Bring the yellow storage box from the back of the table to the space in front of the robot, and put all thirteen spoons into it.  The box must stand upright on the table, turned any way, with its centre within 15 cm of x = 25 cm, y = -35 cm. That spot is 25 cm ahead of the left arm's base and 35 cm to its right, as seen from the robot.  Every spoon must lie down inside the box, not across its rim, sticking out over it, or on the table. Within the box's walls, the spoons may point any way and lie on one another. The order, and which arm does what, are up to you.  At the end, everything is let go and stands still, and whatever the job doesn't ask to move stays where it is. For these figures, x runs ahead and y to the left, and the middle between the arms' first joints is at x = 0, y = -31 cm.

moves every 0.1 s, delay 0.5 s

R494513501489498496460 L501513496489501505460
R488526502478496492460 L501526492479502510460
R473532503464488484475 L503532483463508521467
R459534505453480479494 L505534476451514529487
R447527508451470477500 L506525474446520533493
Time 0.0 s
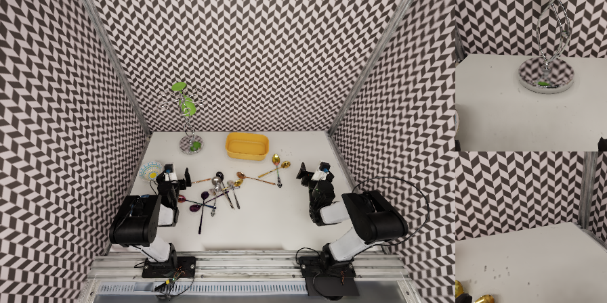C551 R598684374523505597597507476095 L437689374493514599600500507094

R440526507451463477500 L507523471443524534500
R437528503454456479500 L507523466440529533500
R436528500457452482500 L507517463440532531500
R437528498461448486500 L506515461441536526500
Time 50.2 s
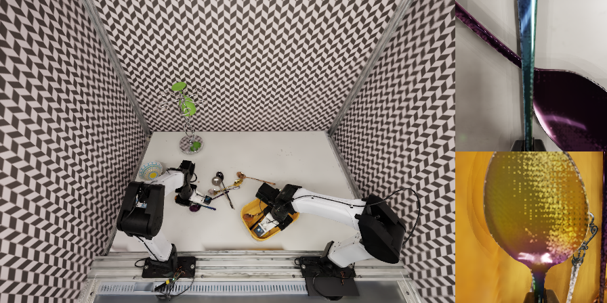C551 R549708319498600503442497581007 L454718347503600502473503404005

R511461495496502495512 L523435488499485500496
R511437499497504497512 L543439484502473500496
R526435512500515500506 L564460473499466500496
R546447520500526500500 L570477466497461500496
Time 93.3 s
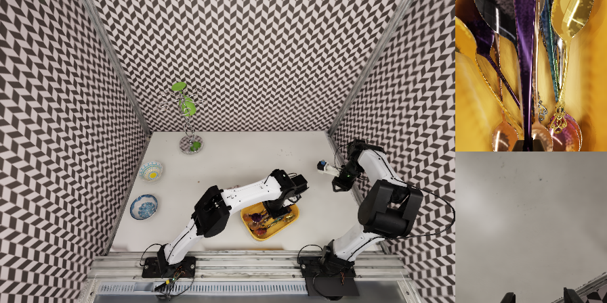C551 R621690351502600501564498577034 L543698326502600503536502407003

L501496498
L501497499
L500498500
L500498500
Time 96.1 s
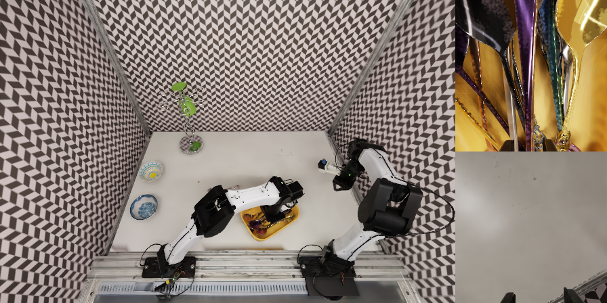C551 R622690352502600501565498576034 L543709325502600501538500407019

L428492555503513502500
L424510557502514504500
L431518555503514503500
L436520555503514501500
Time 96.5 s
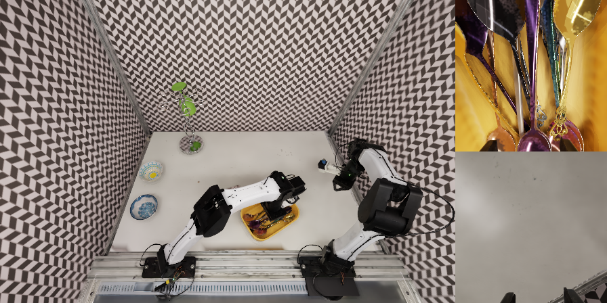C551 R622690352502600501565498576034 L542699327503600501537500407042

L441521551504511500500
L445523548504509500500
L459522534502507500500
L472519524501506501500
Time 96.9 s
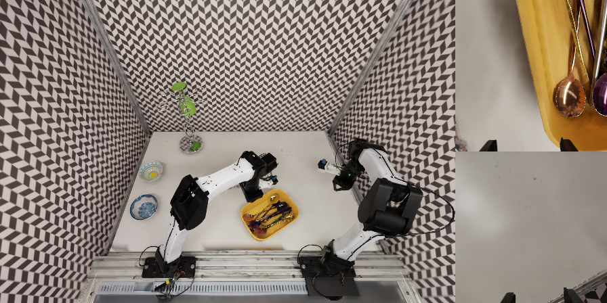C551 R622690352502600501565498576034 L519694344503600502533501406042

L488513513501506501500
L497512505501506501500
L499512501500504502500
L499511500499503502500
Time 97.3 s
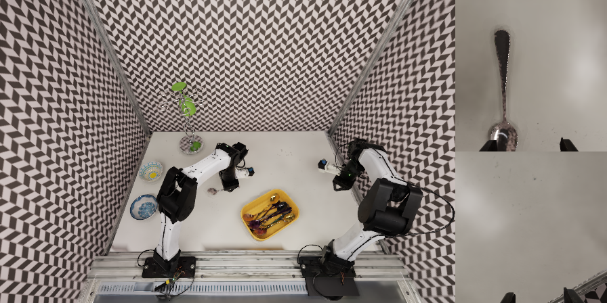C551 R622690352502600501565498576034 L498700359502600502530501405042

L499509501499503502500
L499509500499503501500
L499508500
L499508499
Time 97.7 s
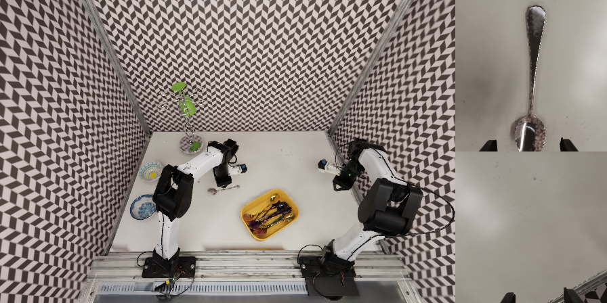C551 R622690352502600501565498576034 L492702364502600504528503404042

L499507500
L499506499
L499504499
hold
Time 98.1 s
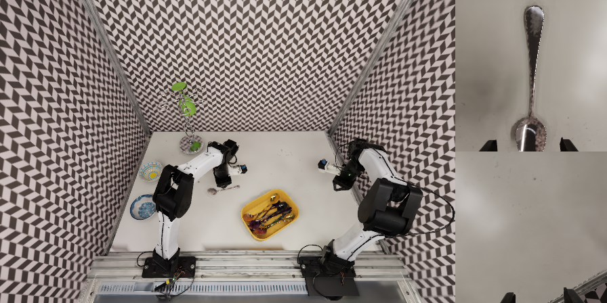C551 R622690352502600501565498576034 L492702364503600504526503403042

hold
hold
L502507502501500500500
L504514505502501499500
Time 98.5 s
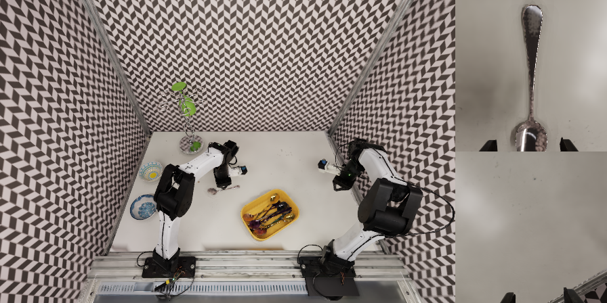C551 R622690352502600501565498576034 L492704364502600503525502403042

L504526504
L504534503
L504531503
L505525505
L506518507503501499500
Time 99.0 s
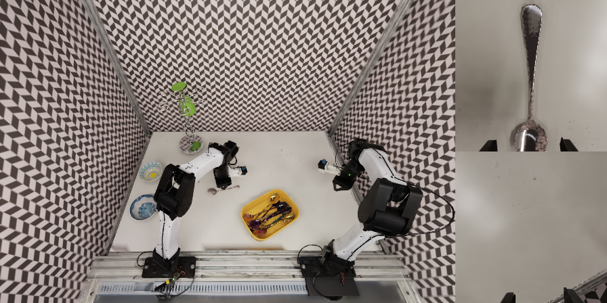C551 R622690352502600501565498576034 L492705364502600503525502403042

L506515506503501499500
L504516503502501499479
L501519499500500500479
L500520501501500500478
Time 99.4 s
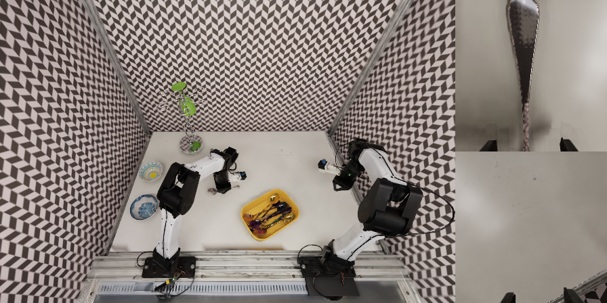C551 R622690352502600501565498576034 L492715363501600501524501403042

L501521505502500500488
L500522507502500500482
L499522508503499501488
L495504500499499503500
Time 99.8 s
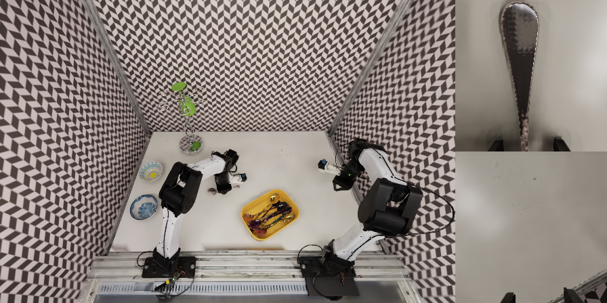C551 R622690352502600501565498576034 L493718363502600501523501403028

L491486494497499504500
L492467492496499504500
L494449492497498504497
L516435488500493501497
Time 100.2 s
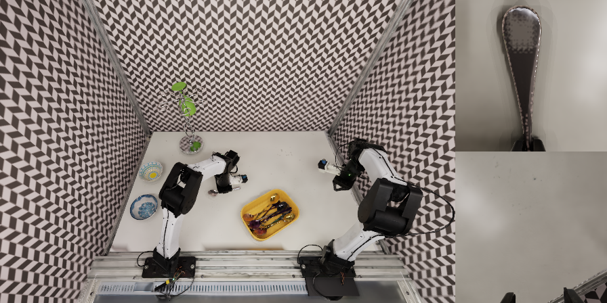C551 R622690352502600501565498576034 L494718362502600501522500403004

L534429479503488499497
L552438463502485498497
L561450452501483498497
L563466448499484498497
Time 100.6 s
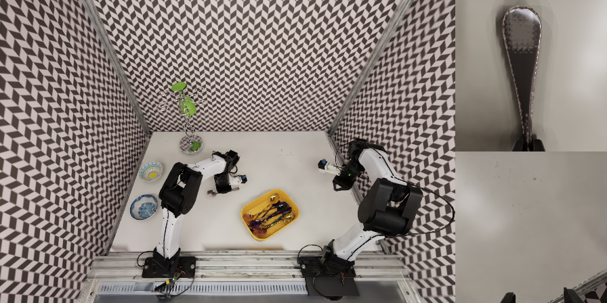C551 R622690352502600501565498576034 L492716360499600498522498403004

L564477450499485498497
L556492457498488498497
L549505461497490500497
L531509471497492501497
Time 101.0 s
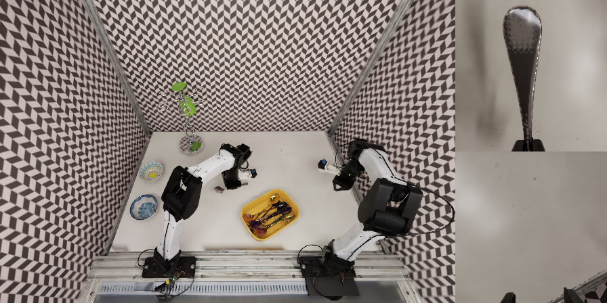C551 R622690352502600501565498576034 L505700356500600501527501404004

L522505482498493500497
L511498492499494499497
L507493498500495498497
L504493499500496498497
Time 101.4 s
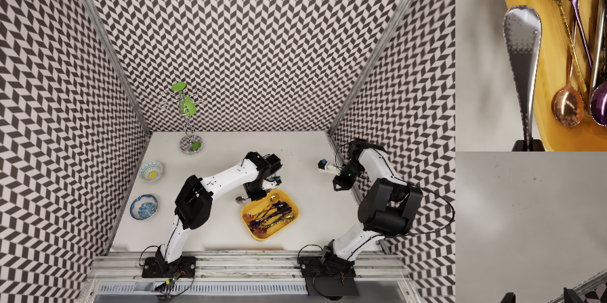C551 R622690352502600501565498576034 L527694340502600503532502405004

L502494500499496499497
L502494500499497499497
L502494499499497499497
L502495499
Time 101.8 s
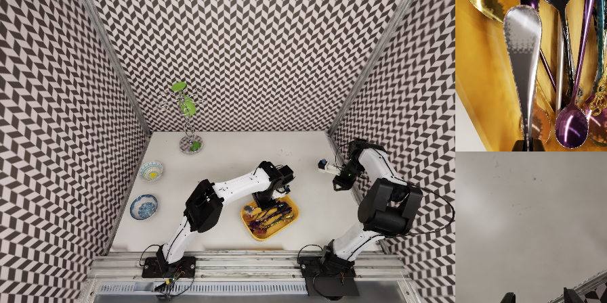C551 R622690352502600501565498576034 L534698334500600501535501406004

L500497498
hold
hold
hold
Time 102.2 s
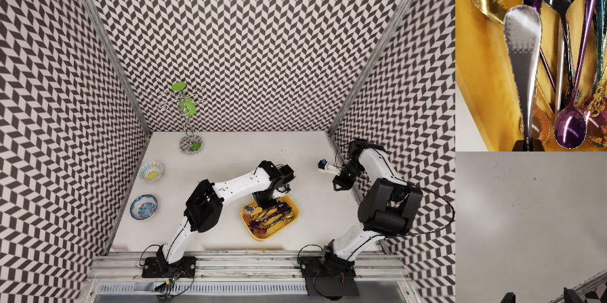C551 R622690352502600501565498576034 L535697334501600501537501407004

hold
hold
L504508503501501498497
L507516505502501497497
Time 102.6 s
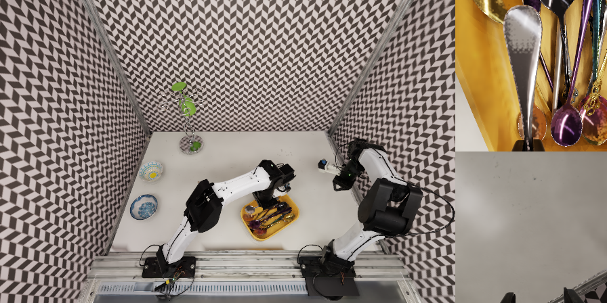C551 R622690352502600501565498576034 L535696334501600501539500408004

L506529504502501497497
L504539502
L502539501501501499497
L503533502501501499497
L503524503
L501518502
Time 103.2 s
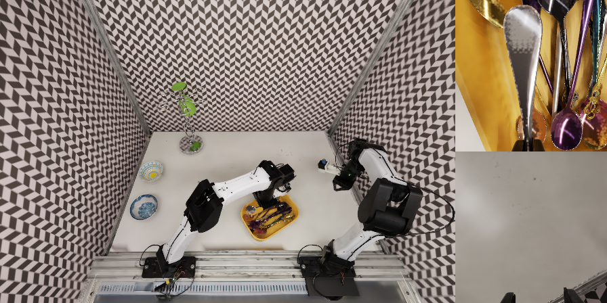C551 R622690352502600501565498576034 L535698334502600501539500408004

L500513501501501499517
L500509500501501500517
L498498499500501501514
L495490497499501502500
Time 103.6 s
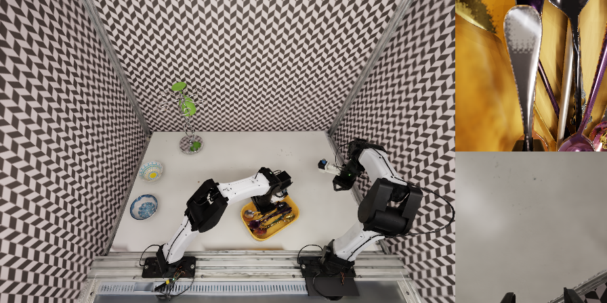C551 R622690352502600501565498576034 L534708333501600500539500408004

L489468495498501504515
L486448493497501505515
L484431492500501501508
L482424490502501498500
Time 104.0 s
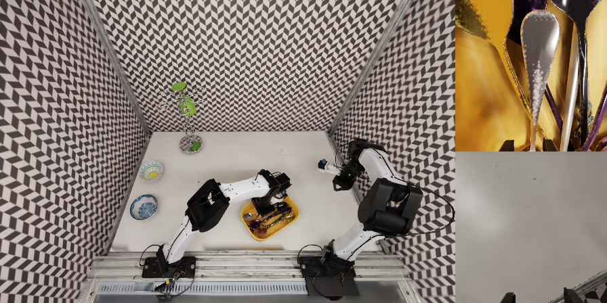C551 R622690352502600501565498576034 L535711333502600500539500408019

L468441481502501497500
L460456477502500496500
L459480477501500499500
L467497481500500501500
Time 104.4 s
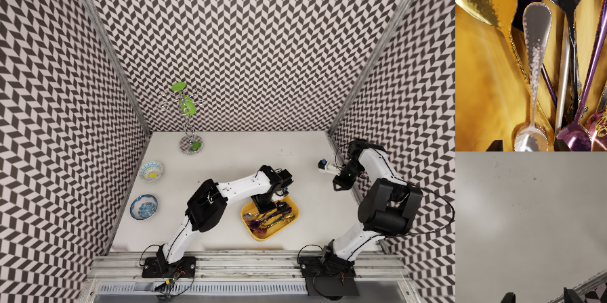C551 R622690352502600501565498576034 L534702333500600499539500408034

L484504491
L494504497
L501498501502500497500
L501496502502500497500
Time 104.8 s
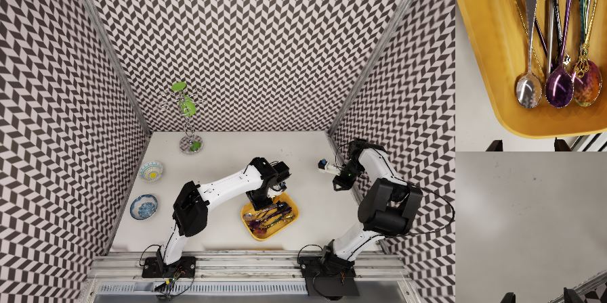C551 R622690352502600501565498576034 L525686328502600501539500408035

L500496501502500497500
L500496501502500497500
L500496500502501497500
L500495500
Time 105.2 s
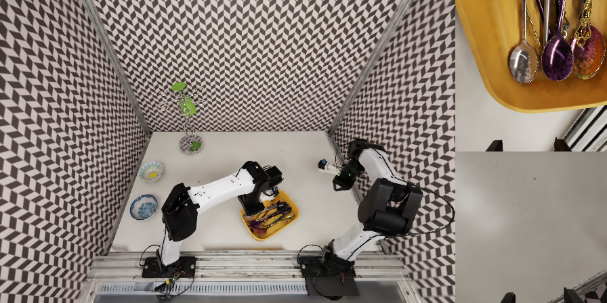C551 R622690352502600501565498576034 L519687325499600499539499408035

L500497500
hold
hold
hold
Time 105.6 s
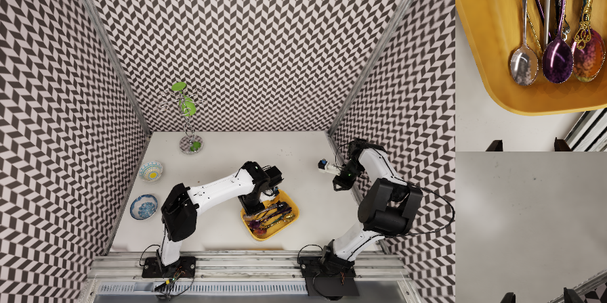C551 R622690352502600501565498576034 L519687325500600499539499408035

hold
hold
hold
hold
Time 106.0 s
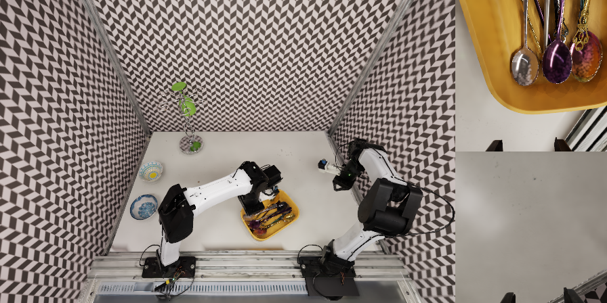C551 R622690352502600501565498576034 L520686325502600501539500408035

hold
hold
hold
hold
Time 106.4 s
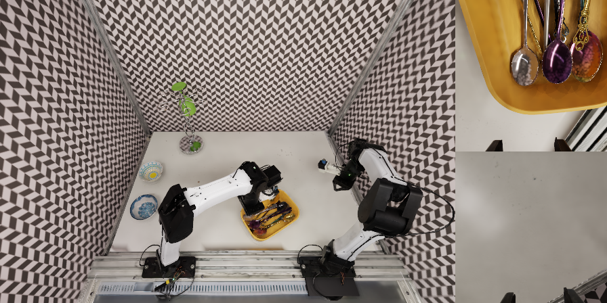C551 R622690352502600501565498576034 L520686325502600501539500408035

hold
hold
hold
hold
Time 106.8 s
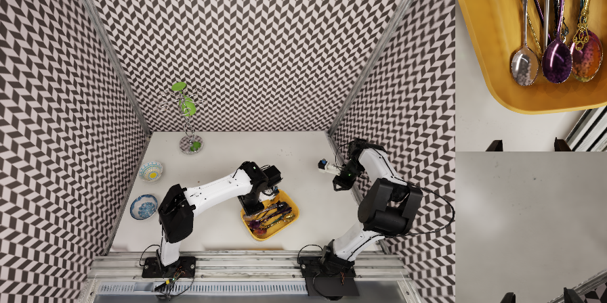C551 R622690352502600501565498576034 L519686325502600501538500408035

done
